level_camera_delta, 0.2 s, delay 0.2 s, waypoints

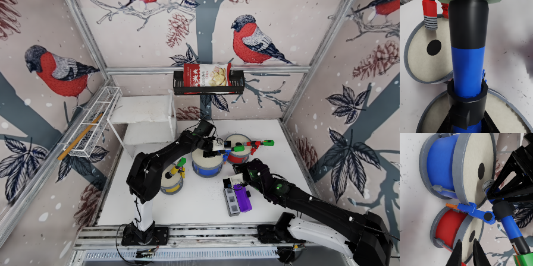R 169 705 385, -40 54 74, -24 -84 49, 14. L 96 712 480, 63 76 19, -8 30 -95, 29. Camera 879, 0 76 65, 100 0 0

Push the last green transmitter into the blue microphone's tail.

R503501550527528509499 L496498502500497501471
